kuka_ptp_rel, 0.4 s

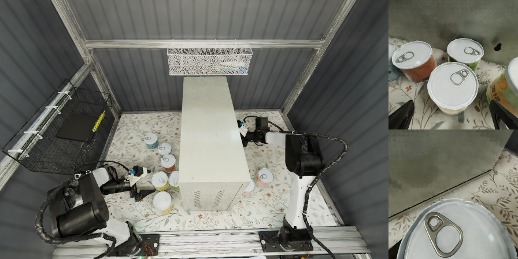R joints 0 130 82 -5 -46 -43, 514 -181 24, 41 73 -54, 87 -50 -1, 91. L joints 28 93 40 -54 63 108, 235 260 72, 30 -84 -45, -94 -33 0, 91. Camera -51 60 794, 63 -1 -77, -2 -100 -1

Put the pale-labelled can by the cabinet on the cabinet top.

R: PTP_REL {A1 0.14, A2 0.21, A3 -0.01, A4 0.21, A5 -0.33, A6 -0.48}
